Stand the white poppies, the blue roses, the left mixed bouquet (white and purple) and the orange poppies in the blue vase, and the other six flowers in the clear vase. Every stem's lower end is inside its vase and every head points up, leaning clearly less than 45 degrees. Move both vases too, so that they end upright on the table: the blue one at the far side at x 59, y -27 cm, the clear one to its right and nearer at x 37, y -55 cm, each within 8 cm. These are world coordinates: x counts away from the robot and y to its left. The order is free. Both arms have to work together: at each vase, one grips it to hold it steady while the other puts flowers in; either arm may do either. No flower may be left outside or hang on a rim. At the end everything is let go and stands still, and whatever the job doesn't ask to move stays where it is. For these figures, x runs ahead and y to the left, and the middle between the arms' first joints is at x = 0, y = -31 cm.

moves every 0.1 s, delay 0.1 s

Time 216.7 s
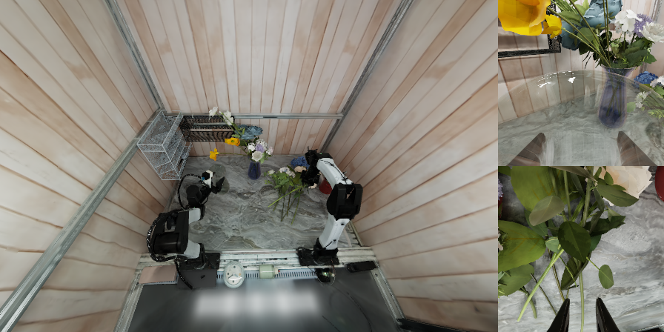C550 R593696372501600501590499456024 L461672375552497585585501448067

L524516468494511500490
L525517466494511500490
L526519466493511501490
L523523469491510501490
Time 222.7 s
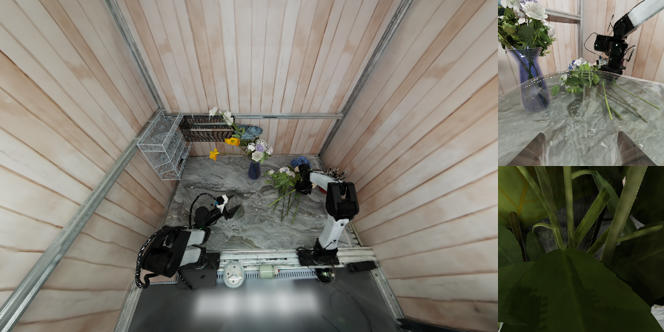C550 R591720373505599511592499460024 L487683340580500559559499420067

R500499500500500500476 L500502499
R500499500500500500476 L500502499
R500499500500500500485 L500503499
R500499500500500500485 L500502499
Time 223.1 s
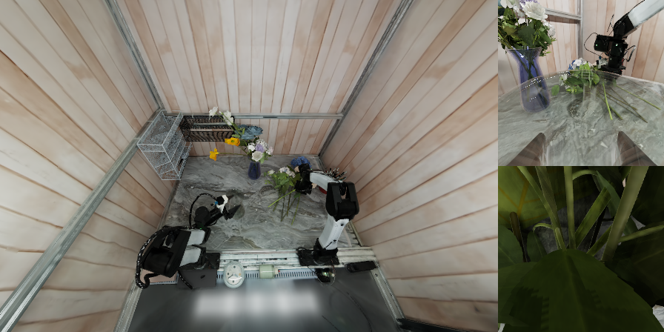C550 R591720373506599511592499460016 L487683340580500559559499420067

R500499500500500500485 L500502499
L500502499
L500502499
L500503499
L500502500
L500502499
L500502500
L500502500
L500502500
L500502500
L500502500
L500502500
L500502500
L500502500
L500502500
hold
R497473498
R495447494
R491424491503499501490
R486410488508497502490 L500502500
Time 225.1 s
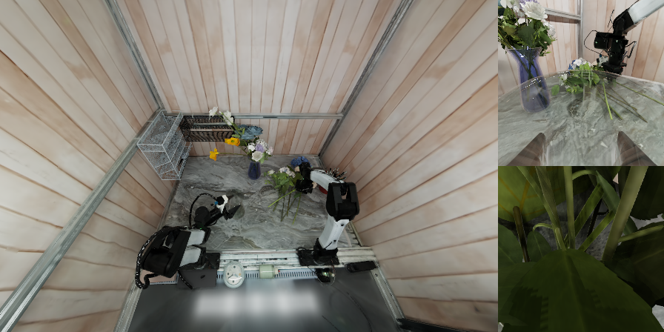C550 R591714372506599508592498461016 L487683340580500559559499420067

R478410481512494503490
R473418475514491504490 L500502500
R468425472517488505490
R465426474521486506490
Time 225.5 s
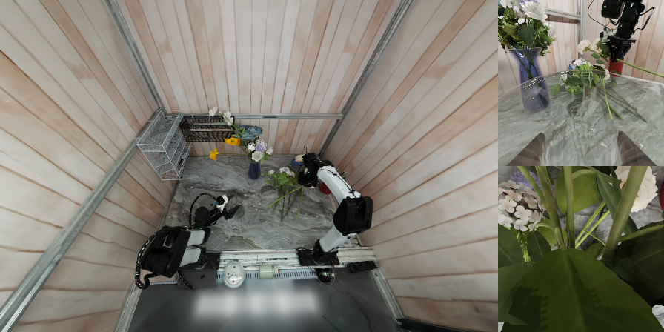C550 R585687368503597523594505468016 L487683340580500559559499420067

R462425477524484507490
R461425478527483508490
R460425480528482509490 L500502500
R459424481530482509490
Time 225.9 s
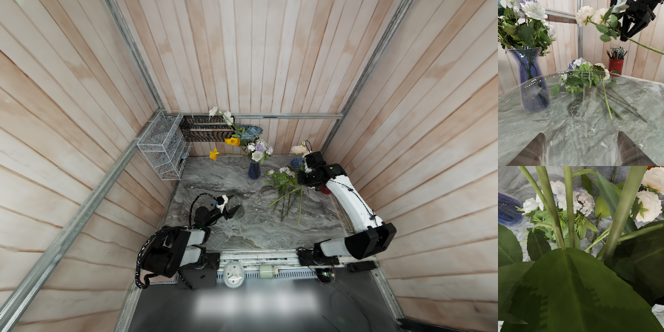C550 R574665359492589545598515486016 L487683340580500559559499420067

R457422483531482509490 L500502500
R455420484533482510490 L500502500
R456419484534482510490
R456418484535483510490 L500502500
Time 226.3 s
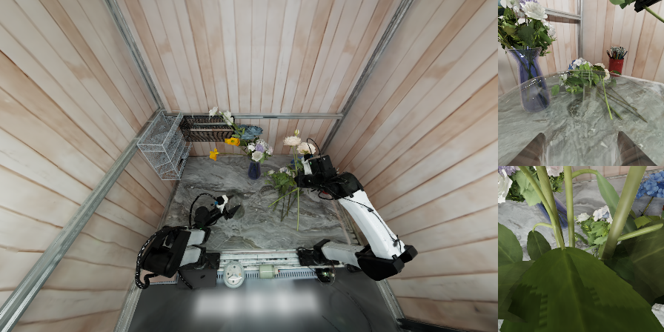C550 R560645350474574562596523513016 L487683340580500559559499420067

R454417482536484511490
R453417481537485512490
R452418479537485513490
R452418478537486514490
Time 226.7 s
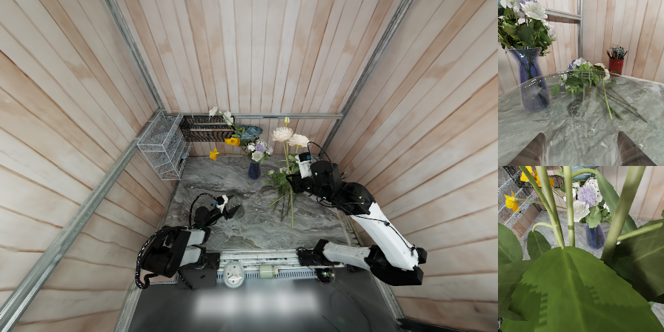C550 R544626340454552572589521541016 L487683340580500559559499420067

R450418476537487515490
R449419474537487517490 L500502500
R446424475536487517490
R441431478535487517490 L500502500
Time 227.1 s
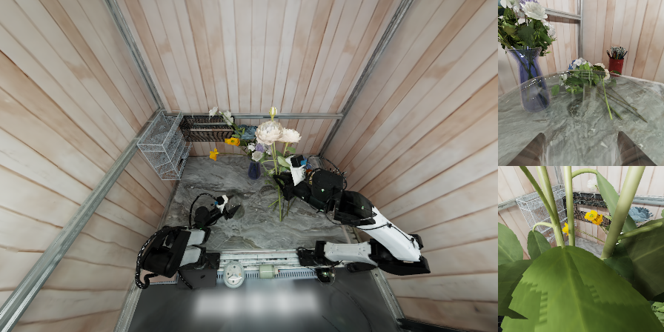C550 R526608329435524572575511565016 L487683340580500559559499420067

R432449492531489515490 L500502500
R425462501528489514490
R429480518520492513490 L500502500
R435492528514493513490
